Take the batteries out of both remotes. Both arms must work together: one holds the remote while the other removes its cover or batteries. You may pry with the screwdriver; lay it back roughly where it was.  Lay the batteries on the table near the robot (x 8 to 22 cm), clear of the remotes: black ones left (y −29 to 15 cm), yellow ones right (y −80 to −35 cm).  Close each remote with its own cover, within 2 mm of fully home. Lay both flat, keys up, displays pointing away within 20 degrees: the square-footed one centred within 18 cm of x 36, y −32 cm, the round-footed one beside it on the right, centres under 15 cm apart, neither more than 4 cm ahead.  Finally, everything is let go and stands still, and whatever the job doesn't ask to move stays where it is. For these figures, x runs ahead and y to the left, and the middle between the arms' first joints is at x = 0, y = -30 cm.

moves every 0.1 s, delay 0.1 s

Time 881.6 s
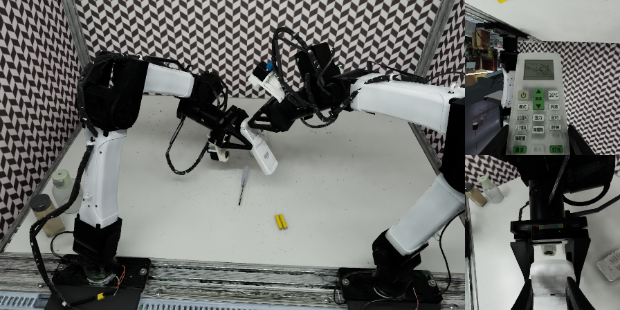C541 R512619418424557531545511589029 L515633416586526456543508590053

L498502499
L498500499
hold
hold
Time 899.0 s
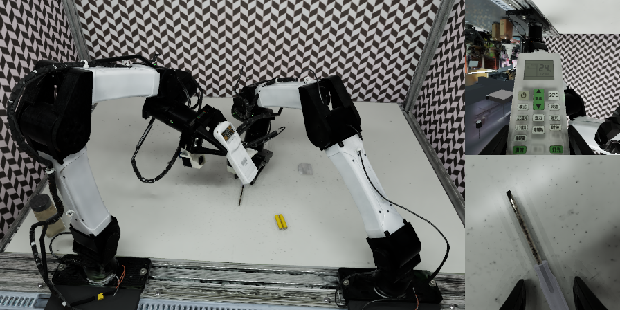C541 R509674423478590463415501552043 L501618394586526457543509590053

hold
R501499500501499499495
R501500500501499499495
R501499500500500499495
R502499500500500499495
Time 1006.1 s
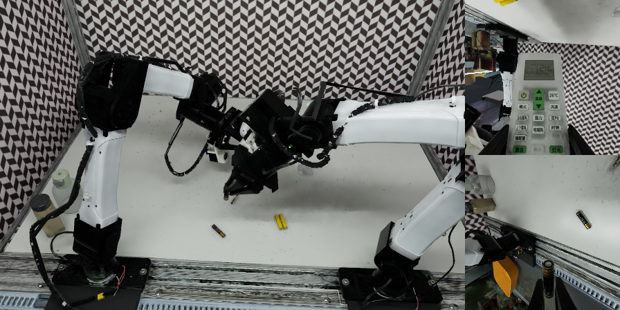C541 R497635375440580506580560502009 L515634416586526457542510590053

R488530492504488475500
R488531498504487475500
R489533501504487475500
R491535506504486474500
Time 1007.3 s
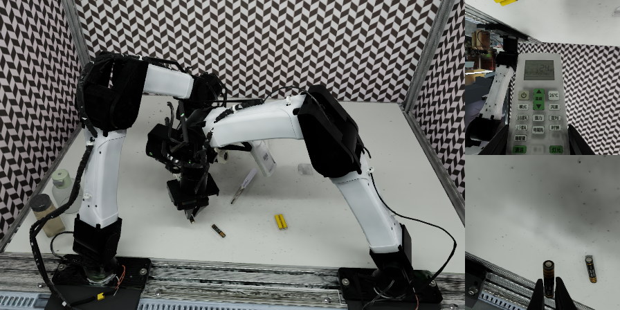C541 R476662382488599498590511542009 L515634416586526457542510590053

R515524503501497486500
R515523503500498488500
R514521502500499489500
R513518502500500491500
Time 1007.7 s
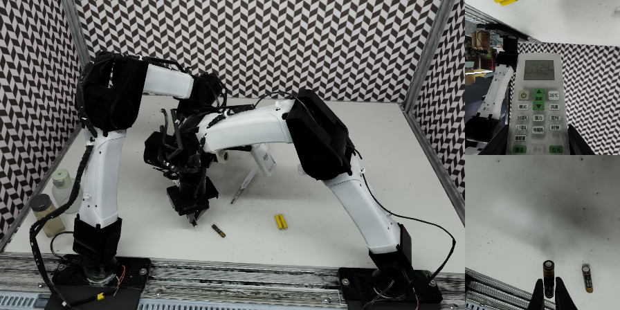C541 R477666383494600498589506546009 L515634416586526457542510590053

R512518501501501491500
R512520500501501491500
R514521500500501491500
R515522499500501490500
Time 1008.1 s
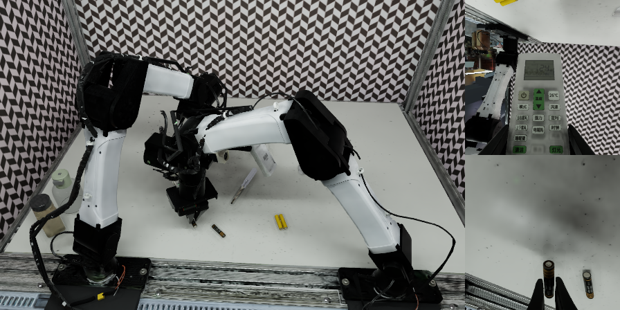C541 R477667383494600499589506546009 L515634416586526457542510590053

R516522498499501490500
R516521498499501490500
R517519498499501490500
R517518497499501490500
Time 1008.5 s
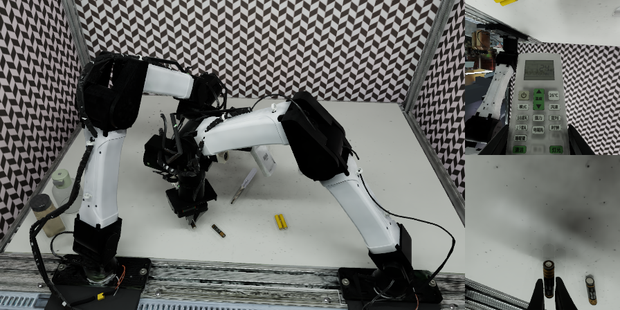C541 R476669384493600499589506546009 L515634416586526457542510590053

R517517497499501490500
R517517497499501490500
R518516497499501490500
R517515497499501490500
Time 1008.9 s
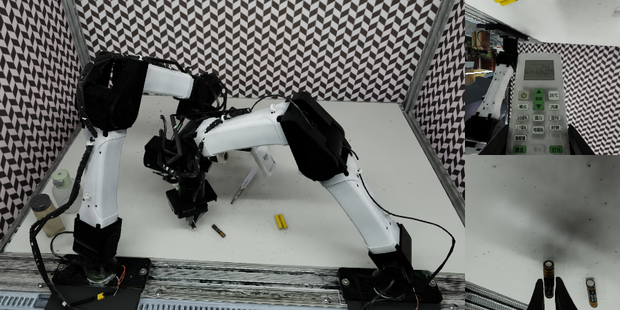C541 R477670384494600499589506546009 L515634416586526457542510590053

R513509498500501493500
R508503499500501496500
R504499499
R503499499
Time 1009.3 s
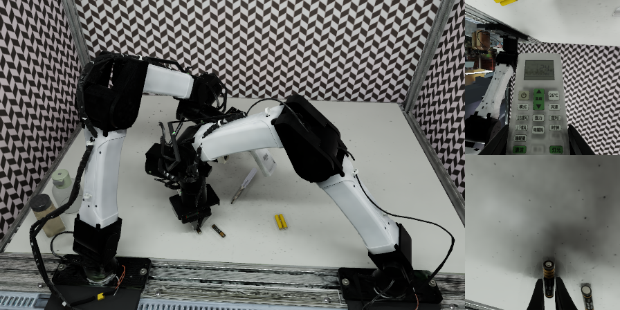C541 R479673383500600499589501546009 L515634416586526457542510590053

R503499499
R503499499
hold
hold
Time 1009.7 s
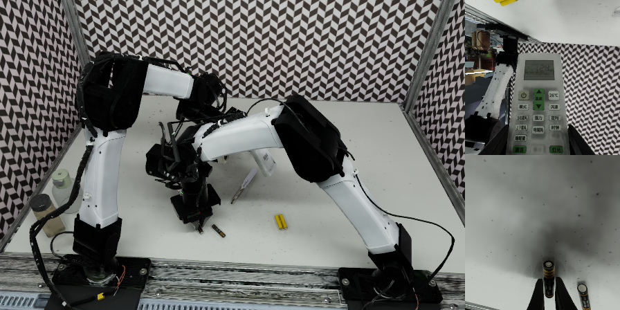C541 R480673383501600499589499545009 L515634416586526457542510590053

hold
R499499499500500500514
R499499500500500500507
hold
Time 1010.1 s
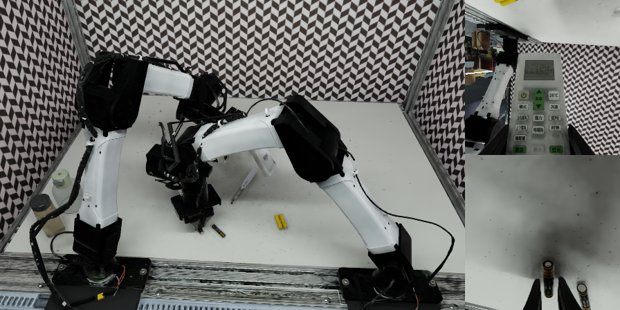C541 R481674383502600499589499545017 L515634416586526457542510590053

R497498501
R496498501
R497499501
R497499502
R497493501
R497489501
R501479499
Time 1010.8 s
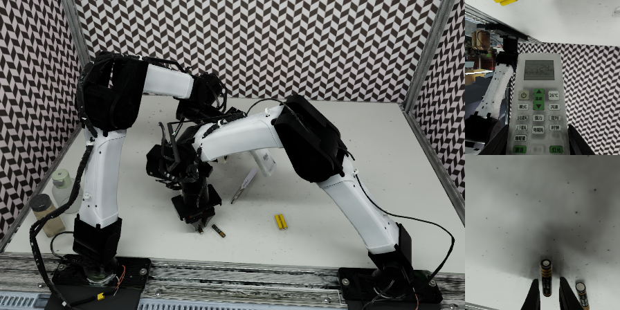C541 R481673383503600499589498545017 L515634416586526457542510590053

R505470497
R518470491501501502500
R529470487501503503500
R532475486501503503500
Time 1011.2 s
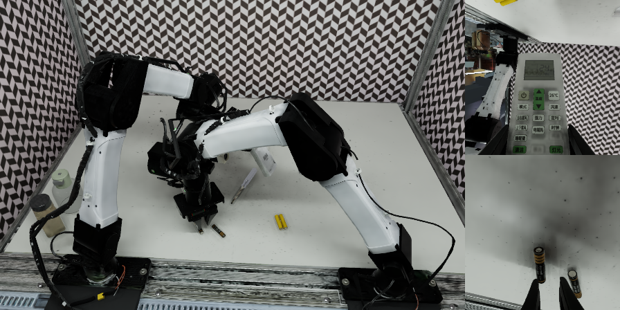C541 R485670382505600498589497545017 L515634416586526457542510590053

R530482486501503504500
R529490485502504505500
R533494483501504504500
R533493484502504505500
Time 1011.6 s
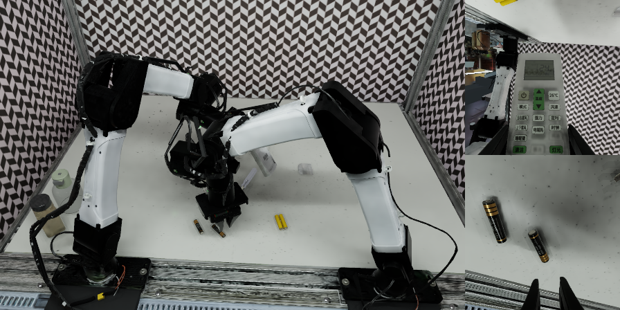C541 R498666376506600497591496541017 L515634416586526457542510590053

R530491486502504506500
R531492486502504505500
R533494487502505505500
R535495489502505504500
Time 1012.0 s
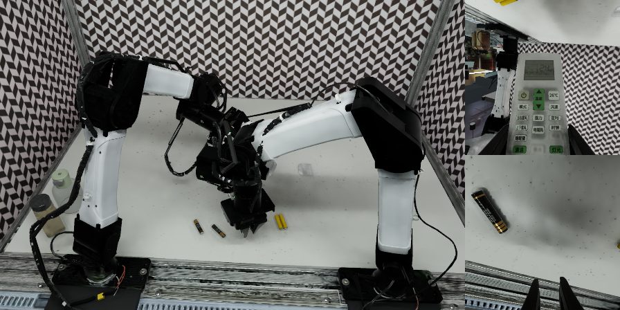C541 R511665371505600498593496537017 L515634416586526457542510590053

R536496490501505504500
R536496495501506504540
R537497499501507504540
R536498501501507503522
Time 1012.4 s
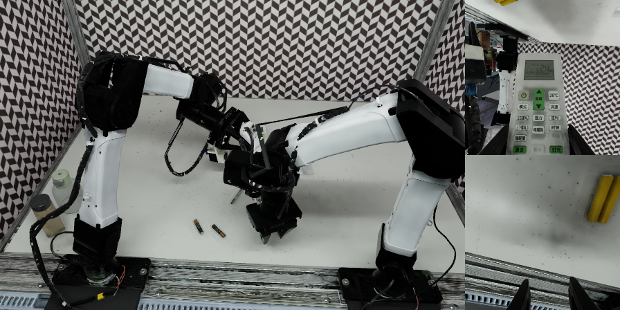C541 R525664368503600498595497532045 L515634416586526457542510590053

R536499507501507502500
R537500512501507502500
R536501514500506501500
R534501519500505501500
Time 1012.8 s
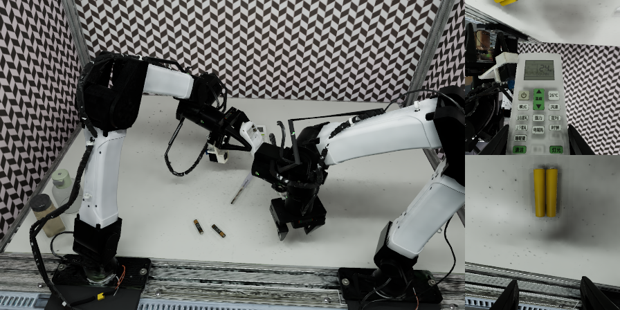C541 R537664370501600499598499521056 L515634416586526457542510590053

R530501525500503501500
R527501526500502500500
R522502530500501500500
R518502533500500500500
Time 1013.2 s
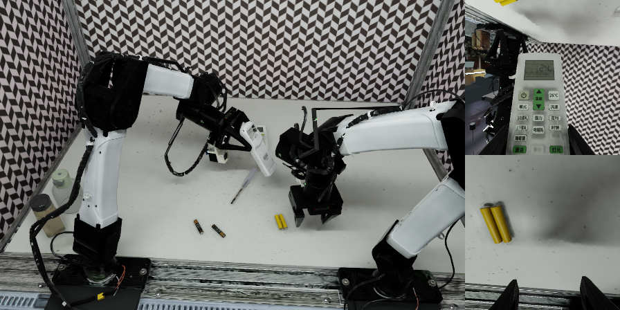C541 R547664379501600499599499511056 L515634416586526457542510590053

R515502538500500501500
R508500545501500502500
R503498549503499503500
R501499550503499503500
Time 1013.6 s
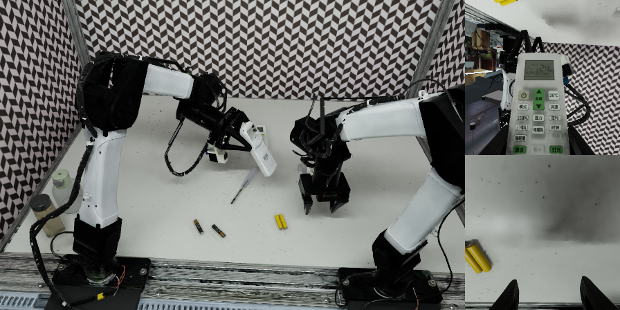C541 R554665390503600496600498504056 L515634416586526457542510590053

R500499550503499503500
R500500549503499502500
R499500549502500502500
R498500548
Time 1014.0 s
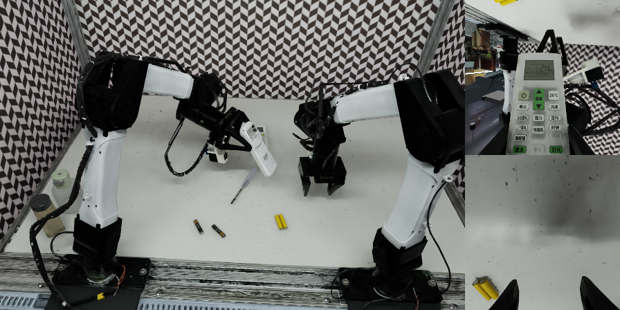C541 R555666405502600497600498501056 L515634416586526457542510590053

R498500549502500502500
R499500546501501502500
R499500530
R499500525
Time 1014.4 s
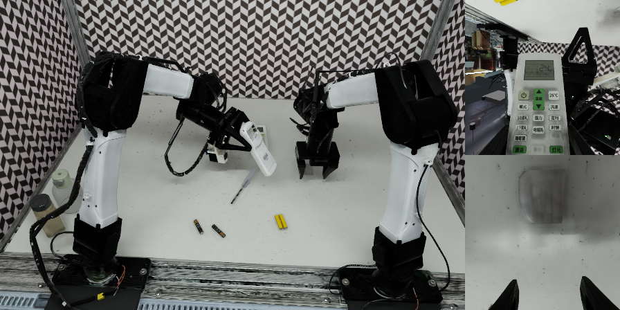C541 R555666421501600499600499497056 L515634416586526457542510590053

R499500521499499501500
R499500525
R499500523500500501500
R499500518
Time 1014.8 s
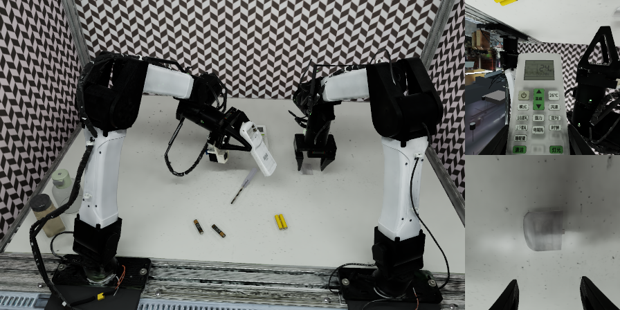C541 R555667428501600499600499496056 L515634416586526457542510590053

R499500513
R499500511
R500500510499500501500
R500500510
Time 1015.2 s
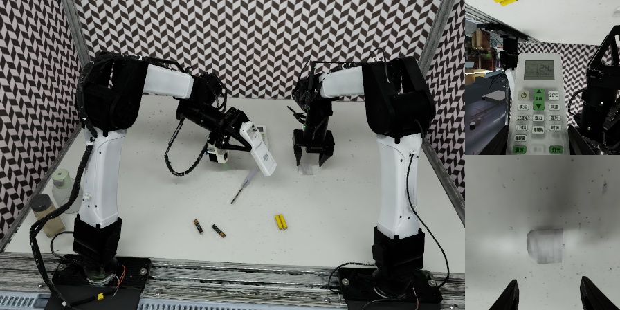C541 R555667433501600499600499495056 L515634416586526457542510590053

R500500511
R499501511
R499501508
R499501505
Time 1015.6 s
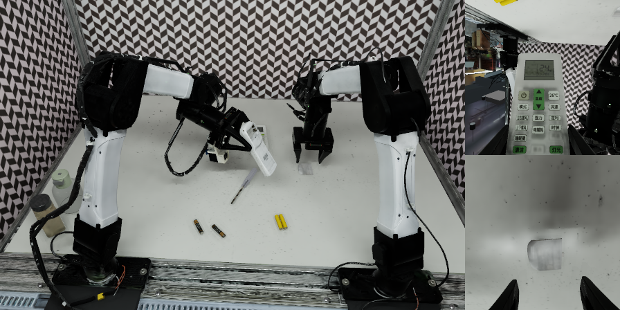C541 R555667436501600499600499494056 L515634416586526457542510590053

R499500502
R499500502
R499500502
hold
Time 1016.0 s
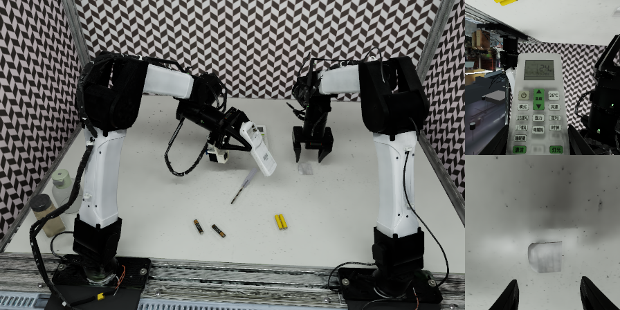C541 R555667436501600499600499495056 L515634416586526457542510590053

hold
hold
hold
hold
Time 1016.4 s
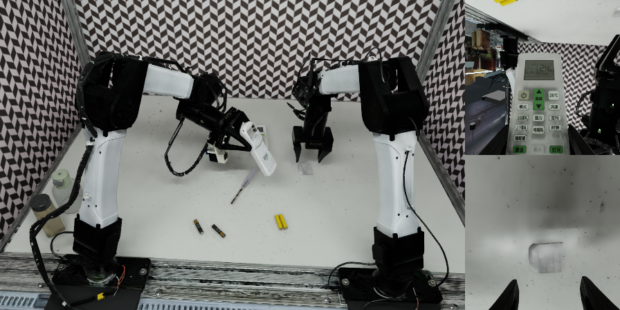C541 R555667436500600499600500496056 L515634416586526457542510590053

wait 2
R500503500
R500505500500499500500
R500511499500498500500
R499515499500497500500
R499515498500497500500
R500516496500497499500
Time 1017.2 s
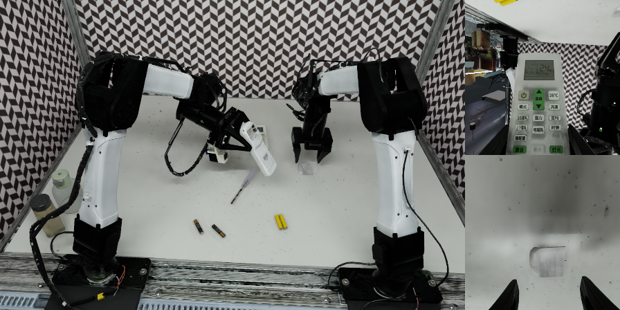C541 R554668437500600499600500497056 L515634416586526457542510590053

R500515496
R500515496
R500515497
R500515497
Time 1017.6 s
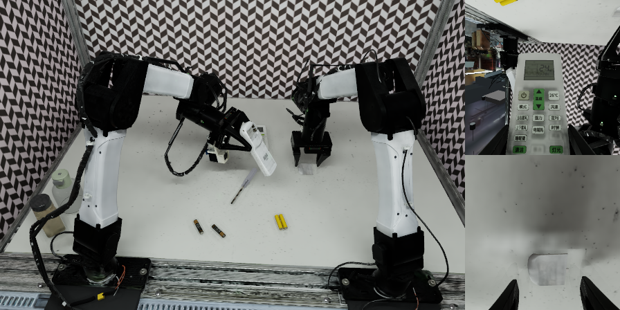C541 R555671437500600499600500498056 L515634416586526457542510590053

R500513497
R501511497
R501509497
R501507496
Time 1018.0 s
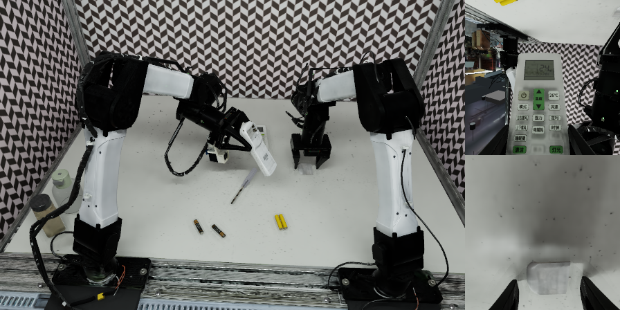C541 R555674437500600499600500499056 L515634416586526457542510590053

R500507495
R501506495
R501506495
R501505496
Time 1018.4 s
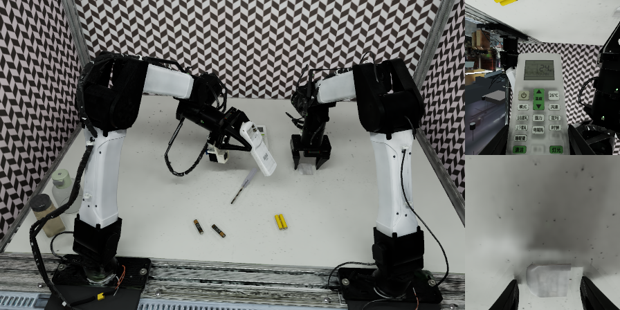C541 R555674437500600499600500499056 L515634416586526457542510590053

R501503498
R501503497
R501503496
R501503496
R502503496
R502503496
R502503496
R501503496
R501503496
R502503496
R502503496499499500495
R501503497499499500495
R501503497499499500492
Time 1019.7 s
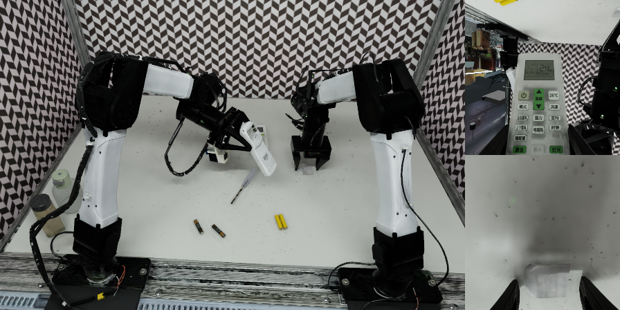C541 R555675436500600499600500499054 L515634416586526457542510590053

R500502497499500500492
R500503497498500500492
R500503497498500500492
R500503498499500500492
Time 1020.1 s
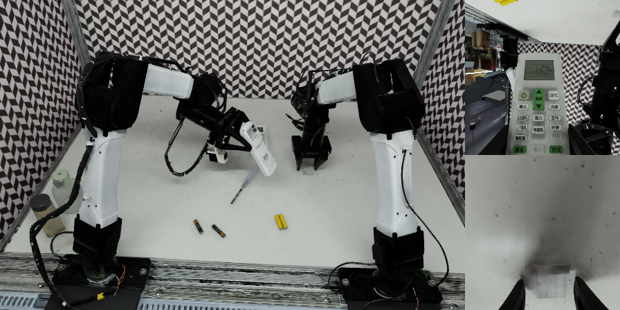C541 R555675436500600500600500500042 L515634416586526457542510590053

R500502498499500500492
R500503498499500500492
R500503498499500500495
R500503498499500500495
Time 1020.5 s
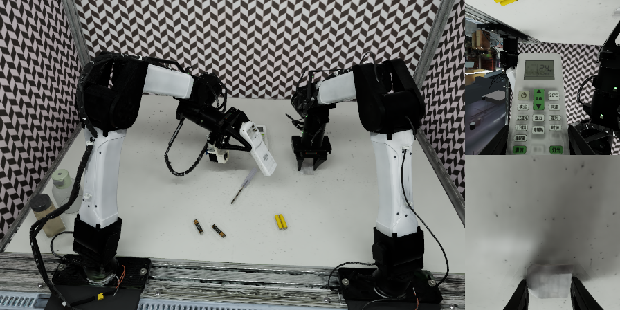C541 R555675436500600500600500500038 L515634416586526457542510590053

R500503498498500500506
R500503497
R500502498
R500502498
R500502498
R500502498
R500502498
R500502498
R500502498
R500502498
R500502498
R500502498
R500502498
R500497498
R500493498
R497480497499501502500
R495468495499502504500
R487454494501504509500
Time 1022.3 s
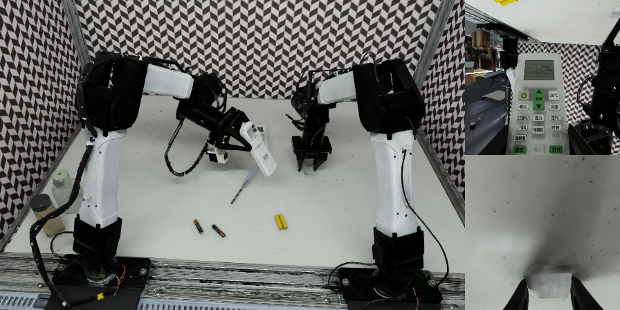C541 R555674435500600497600500500038 L515634416586526457542510590053

R479441496505507514500
R472430496508510519500
R467425496510512521500
R464428494509512523500
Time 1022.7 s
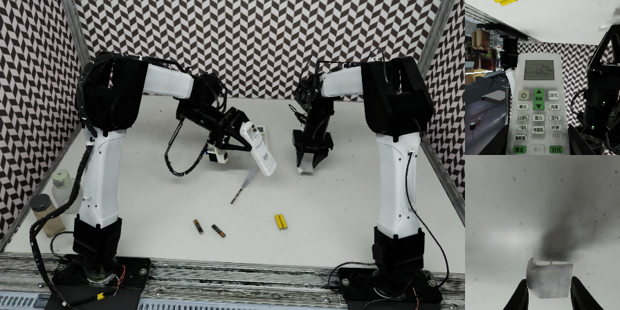C541 R551665431491599496599509494038 L515634416586526457542510590053

R463433491508512523500
R463437489507512524500
R464439488506512524500
R464442486506512525500
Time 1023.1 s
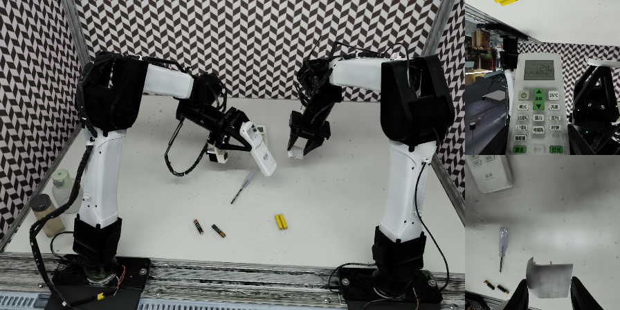C541 R542650428472596502595528484038 L515634416586526457542510590053

R464444486506512525500
R464446487507513525500
R463445490508513526500
R463445493509513526500
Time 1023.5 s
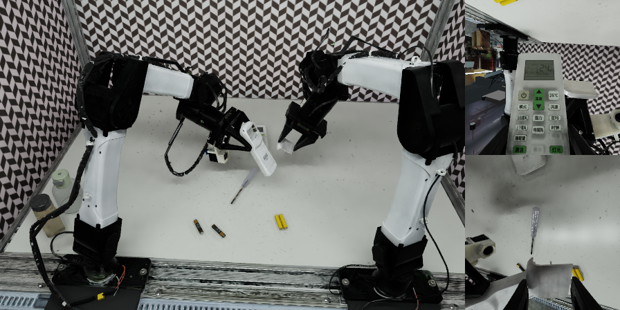C541 R534640422456589507586544474038 L515634416586526457542510590053

R463445494509512527500
R463446495510512527500
R463447495510512527500
R468452500510510523500
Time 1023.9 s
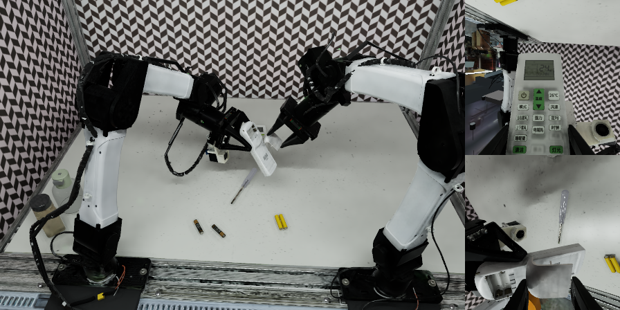C541 R525632417441580514572559465038 L515634416586526457542510590053

R473457505510508520500
R479462509510506516500
R482466508510504514500
R484465506510503512500
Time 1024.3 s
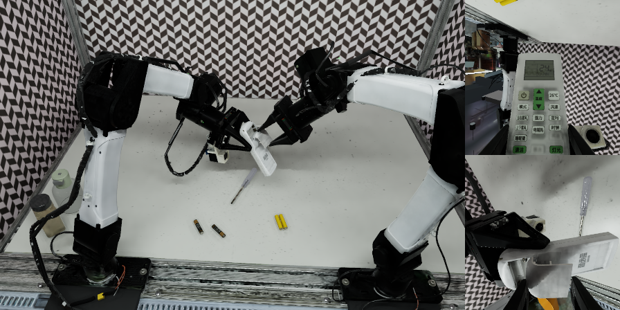C541 R519629415434573520562567460038 L515634416586526457542510590053

R485467507511502511500
R486468507511501510500
R489470507511501509500
R491469507511501508500
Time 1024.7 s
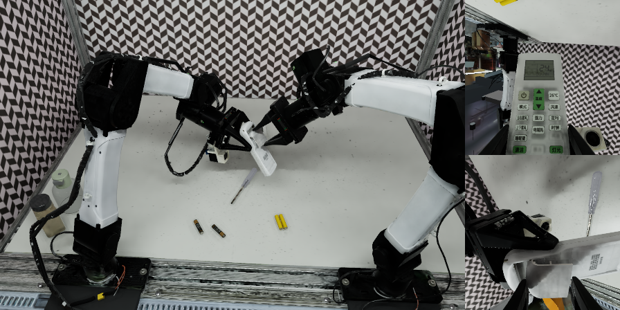C541 R517629416432570521559569459038 L515634416586526457542510590053

R493470507510501507500
R493470506510501507500
R494470506510500507500
R494470506510500507500
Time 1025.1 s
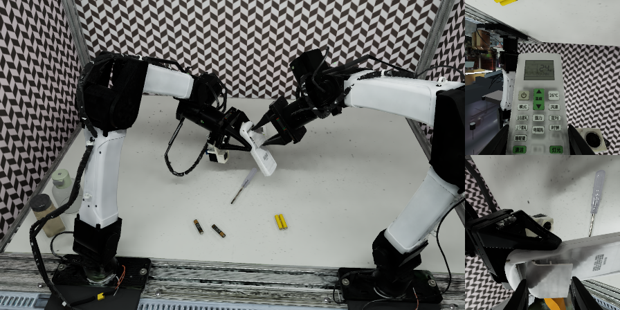C541 R516628416432570522558570459038 L515634416586526457542510590053

R495472506510500506500
R496478505508500505500
R496485504505500503500
R498493503
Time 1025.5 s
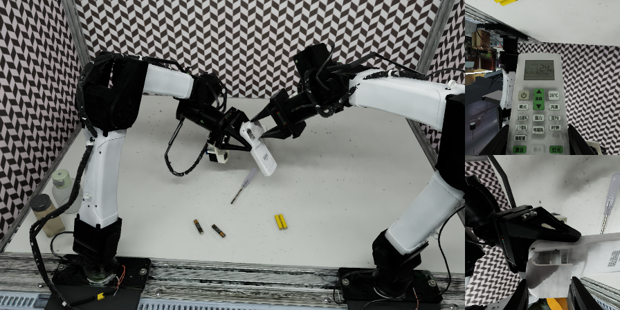C541 R515623417428565527555576464038 L515634416586526457542510590053

R499496502
R499497502
R500498502
hold
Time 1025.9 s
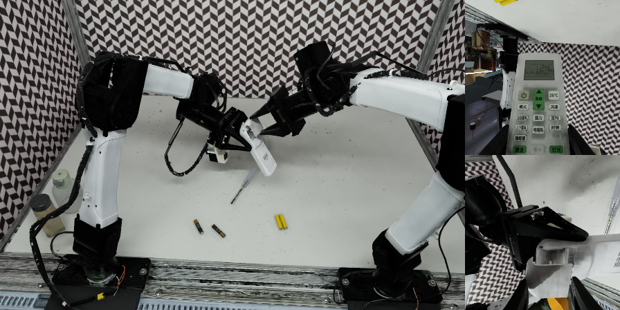C541 R514621417428563528554577465038 L515634416586526457542510590053

hold
R500503500
R500502500
R500502500
R500502500
R500502500
R500502500
R500502500
R500503501
R499504502
R498505504
R496506506
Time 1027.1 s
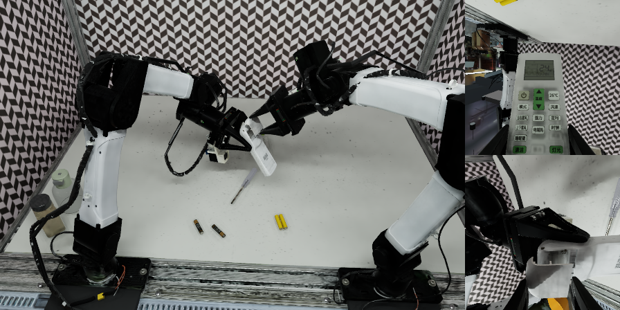C541 R514621418428564528554576465038 L515634416586526457542510590053

R495506506
R494505506
R493503505
R493503505
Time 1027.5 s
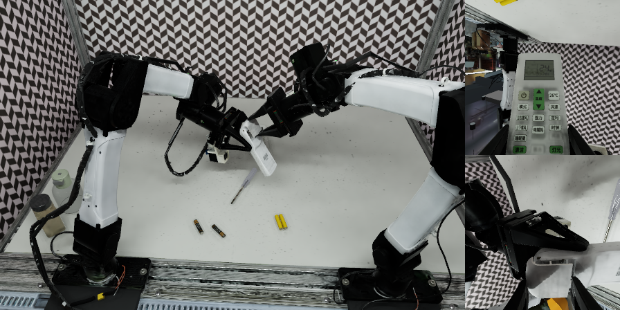C541 R513623419428564527555576464038 L515634416586526457542510590053

R494502504
R495502504
R497500503
R497500503
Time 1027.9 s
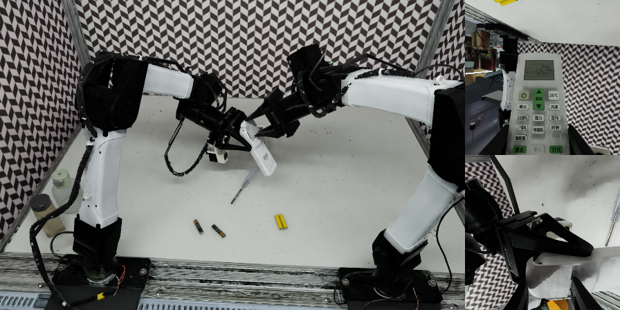C541 R512624420428564527555576465038 L515634416586526457542510590053

R497500502
R497500502
R497500502
R497500501
R497500500
R497500498
R497500496
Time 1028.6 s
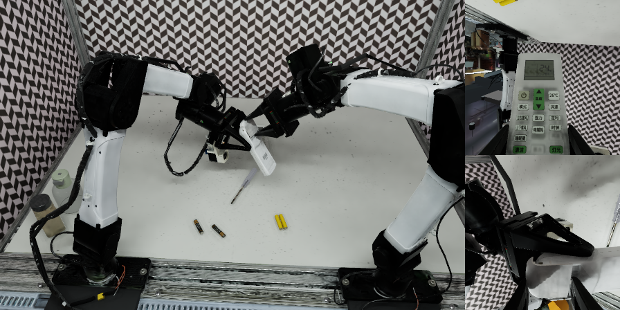C541 R512624420429564528554576465038 L515634417586526457542510590053

R497500495
R497500494
R498501494
R498501494
